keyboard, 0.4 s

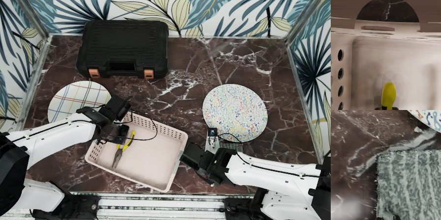R 165 778 181, 16 91 38, 99 -15 -6, 9. L -169 771 272, 5 98 21, 96 1 -27, 11. Camera 800, 0 90 44, 100 0 0

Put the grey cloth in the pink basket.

R> a4 r51 e1 j2 x9 L> x11
